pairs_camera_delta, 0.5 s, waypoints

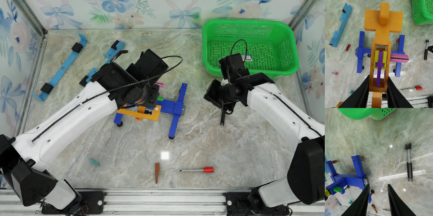R 174 -31 809, -26 12 96, 85 51 17, 39. L -56 -41 705, 8 0 100, 98 18 -8, 33. Camera 844, -1 -39 -92

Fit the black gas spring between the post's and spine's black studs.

R: position x=+48 y=+19 z=+26 rotation rx=-14.8 ry=+19.7 rz=-18.1 grip=+1 | L: position x=-2 y=-1 z=+0 rotation rx=+0.1 ry=-0.3 rz=-0.4 grip=-33
